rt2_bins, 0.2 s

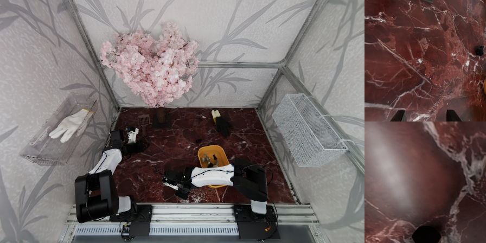R 105 56 14, 4 12 -99, 93 -36 -1, 11. L 324 267 124, 54 -54 -65, -10 -80 59, 33. Camera -115 61 880, 63 -1 -77, 0 -100 1

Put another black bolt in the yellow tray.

0 136 118 156 127 126 133 255 128 128 128 128 128 128 160
